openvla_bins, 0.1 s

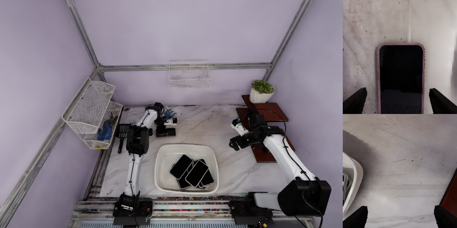R 375 157 825, -15 33 93, 91 -33 26, 88. L -40 114 1060, 37 56 74, 7 78 -62, 89. Camera 911, -2 -66 -75

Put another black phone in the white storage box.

128 128 128 128 128 128 255 128 132 132 125 128 128 255
